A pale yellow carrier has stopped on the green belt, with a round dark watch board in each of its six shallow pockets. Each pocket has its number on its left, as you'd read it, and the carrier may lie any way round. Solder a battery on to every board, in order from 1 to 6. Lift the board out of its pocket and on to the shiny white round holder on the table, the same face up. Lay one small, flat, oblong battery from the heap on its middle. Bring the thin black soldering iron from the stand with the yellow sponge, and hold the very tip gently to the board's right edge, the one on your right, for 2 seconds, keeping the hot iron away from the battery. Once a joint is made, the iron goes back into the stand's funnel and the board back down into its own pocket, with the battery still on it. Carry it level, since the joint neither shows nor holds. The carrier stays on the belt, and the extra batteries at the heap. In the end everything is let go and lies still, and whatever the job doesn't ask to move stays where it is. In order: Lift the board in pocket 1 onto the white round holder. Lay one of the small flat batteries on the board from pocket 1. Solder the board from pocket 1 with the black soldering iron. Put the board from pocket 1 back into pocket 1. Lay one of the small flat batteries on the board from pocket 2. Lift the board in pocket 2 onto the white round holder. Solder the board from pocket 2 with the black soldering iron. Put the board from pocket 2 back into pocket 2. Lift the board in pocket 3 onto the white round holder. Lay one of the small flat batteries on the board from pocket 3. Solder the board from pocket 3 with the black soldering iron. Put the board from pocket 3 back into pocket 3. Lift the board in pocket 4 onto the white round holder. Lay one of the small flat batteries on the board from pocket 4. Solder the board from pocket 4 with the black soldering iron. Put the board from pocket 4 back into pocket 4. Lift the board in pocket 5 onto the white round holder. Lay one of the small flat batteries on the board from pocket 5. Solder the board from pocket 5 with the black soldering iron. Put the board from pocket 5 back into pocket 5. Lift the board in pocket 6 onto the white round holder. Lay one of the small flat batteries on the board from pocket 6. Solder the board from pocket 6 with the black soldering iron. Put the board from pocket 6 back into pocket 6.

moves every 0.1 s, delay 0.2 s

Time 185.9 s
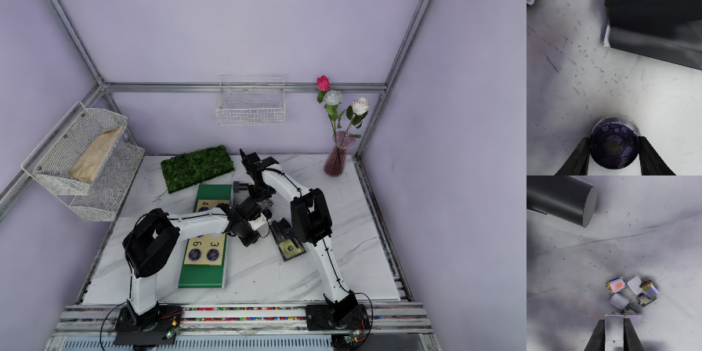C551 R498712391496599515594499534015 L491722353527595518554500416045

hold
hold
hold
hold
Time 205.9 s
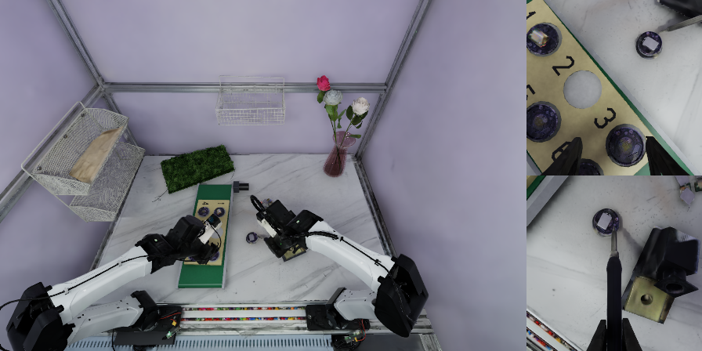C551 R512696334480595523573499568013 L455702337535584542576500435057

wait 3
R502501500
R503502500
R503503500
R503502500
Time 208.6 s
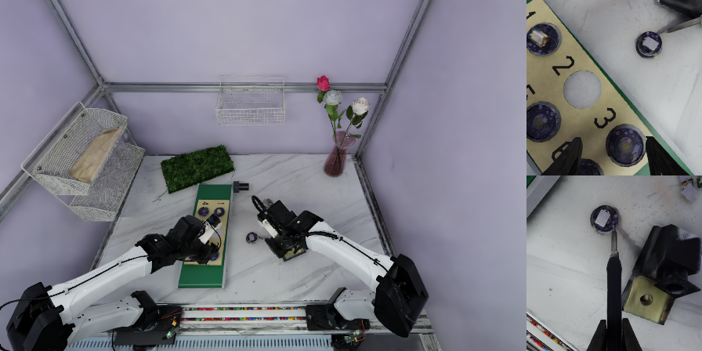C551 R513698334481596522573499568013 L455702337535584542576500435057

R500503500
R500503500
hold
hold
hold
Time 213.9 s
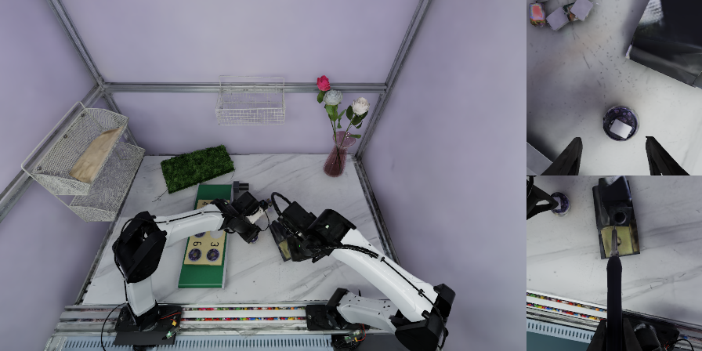C551 R530678321496597524597498523013 L489712355526594523567500426057

R510499499504505499490 L503516496
R509500501504504499490 L502516495
R508501503504504499490 L501518494498502502500
R507502505504503500490 L500519493498502503500
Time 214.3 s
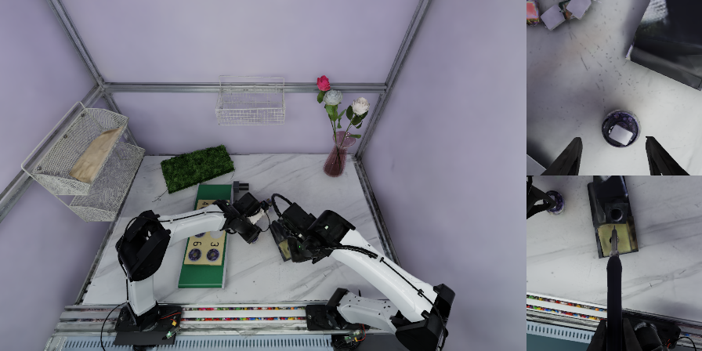C551 R531679321497597523598498520013 L490714356526594524567500426057

R505500505504503500490 L499518493498502503500
R505499504504502500490 L498516492498502503500
R505497502504501500490 L498513492498502502500
R505497502504501500490 L498512492498502502500
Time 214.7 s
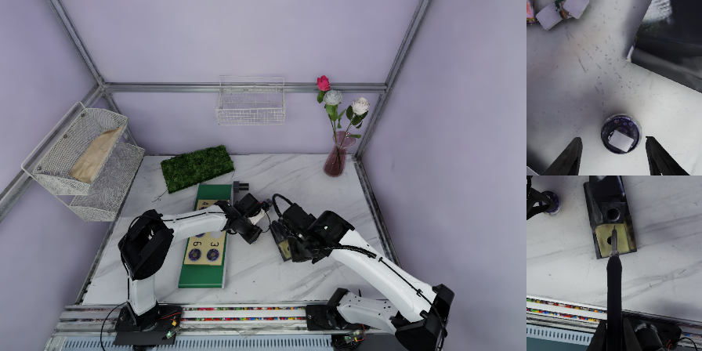C551 R531680321498597523598497519013 L490716356526594523567500426057

R505497502504501500490 L498512492498502502500
R506498502504501500490 L498511493498502502500
R505498501503501499490 L499510494499501502500
R504498501 L500507496
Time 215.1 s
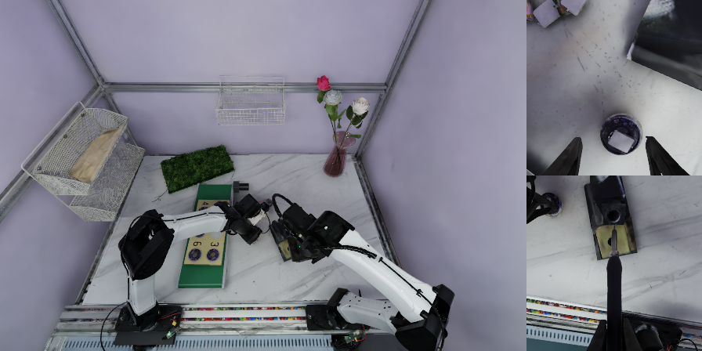C551 R531680322498597524598498519013 L490717355526594523567500426057

R502498501 L500503497
hold
hold
hold
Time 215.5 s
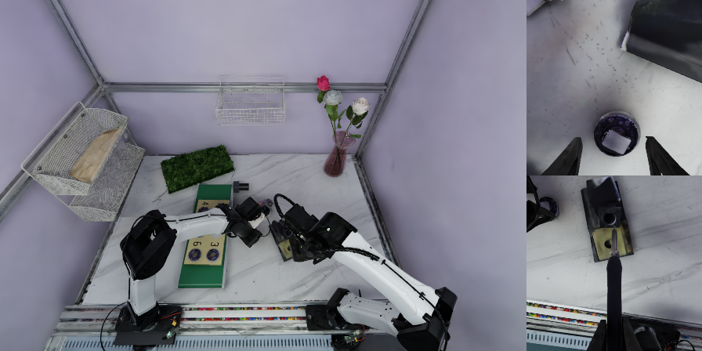C551 R532680322499596526598496518013 L490719354525594522566500425057

hold
R499502501
R497505504499500501490
R496507506 L500501500
R495509507498499501490 L500504500
R493511506498498501490 L501505500
R493509504498498502490 L501505500
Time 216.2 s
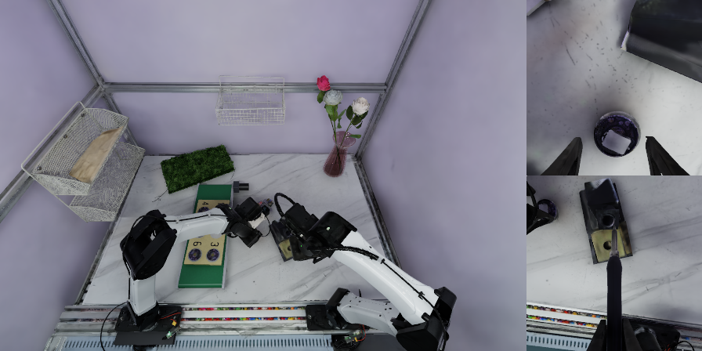C551 R532680323499596527598496517013 L490719354525594522566500425057

R492509504498498502490 L502506500
R492509504497498502490 L501509499
R493509504497498502490 L501509499
R494507502497498502490 L501507499
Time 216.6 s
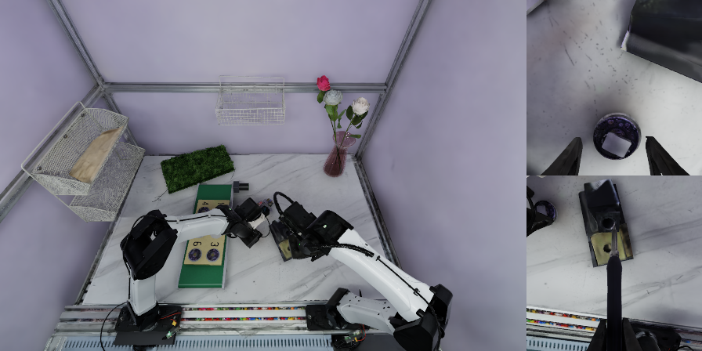C551 R532682325499597526598496517013 L490720354525594522566500425057

R495505500498498502490 L501503500
R495504499498498502490 L501502501
R495504499 L501502500
R495504499
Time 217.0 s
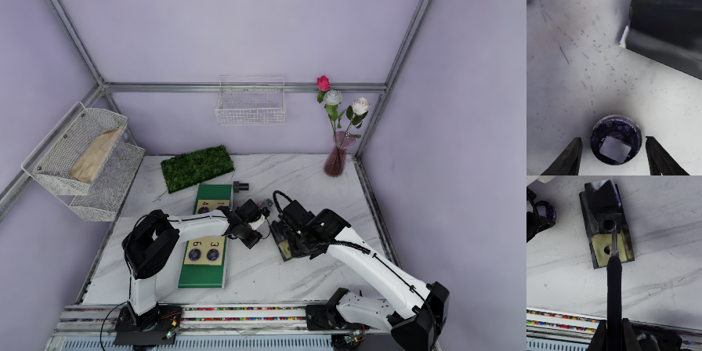C551 R531683326499597525598496518013 L490722353525594522566500425057

R496504499
R498503500
hold
hold
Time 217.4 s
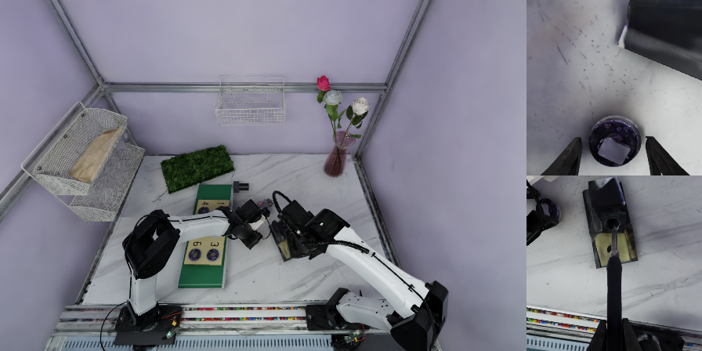C551 R530684326498597524598498519013 L491722353525594522566500425057

hold
hold
hold
L500499501500500500479
L500500501500501500479
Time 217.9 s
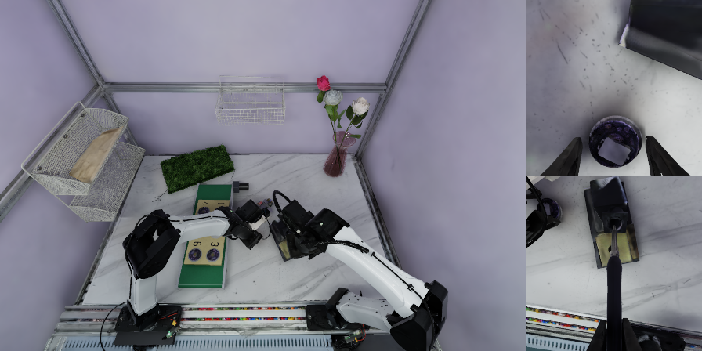C551 R530684326497597523598498519013 L490722353525594522566500425057

L500499501500500500488
L500499501500500500494
L500499500500501500494
L500499501500501500494
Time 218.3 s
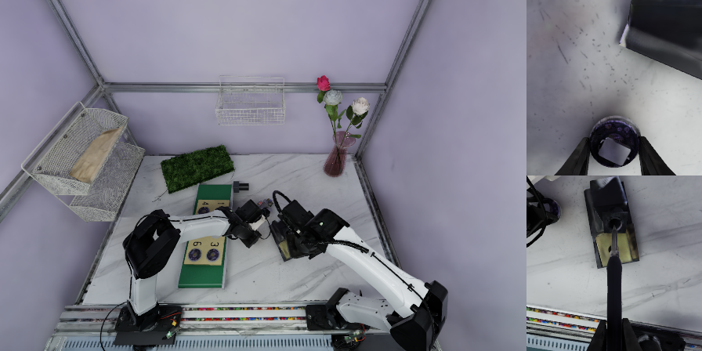C551 R530684326497597523598498519013 L490722353524594522566500425043

L500499500500500500504
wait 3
R499502502 L501489501501500499500
R498503505501500500490 L502478502502500498500
R497505507 L500463502503500497500
R497506509 L498450503504499496500
R497504508 L498446503504499495500
R497505509 L486448503504497496500
R496505510 L474457500502494497500
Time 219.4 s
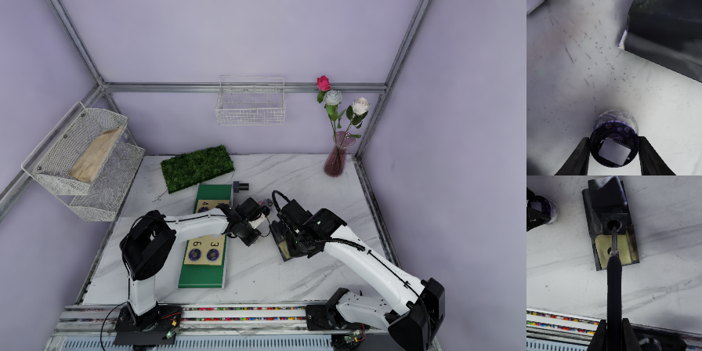C551 R530686327498597523598498519013 L490717353525594522566500425043

R496507511 L460465498501492499500
R496507511 L453469498500490500500
R496504508 L464481495499493501500
R496503507 L463487495499492501500
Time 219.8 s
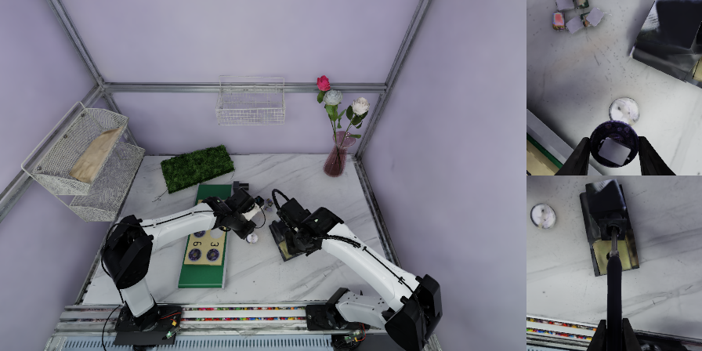C551 R530688330498597523598497519013 L485704355527592527570500428043

R496504507 L459491494499491501500
R496504506 L459492494499491501500
R496506507 L457489497500490500500
R496506509 L457489497501490499500
